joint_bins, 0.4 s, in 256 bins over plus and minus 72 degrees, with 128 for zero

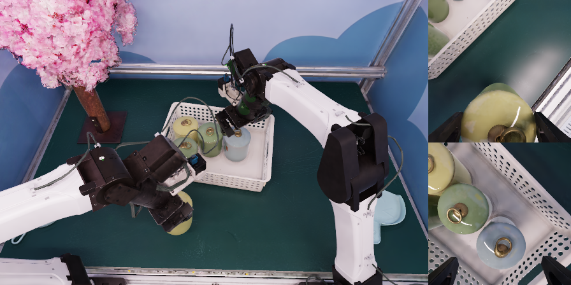R joints 29 119 112 -62 -2 -6, 418 -66 142, 26 19 -95, 58 -82 0, 93. L joints -53 71 59 -54 0 -2, 166 82 158, 25 -31 -92, -79 -62 0, 80. Camera -104 -6 751, 60 1 -80, 2 -100 0

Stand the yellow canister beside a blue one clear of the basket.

128 127 127 129 128 128 255 128 130 111 145 128 128 107
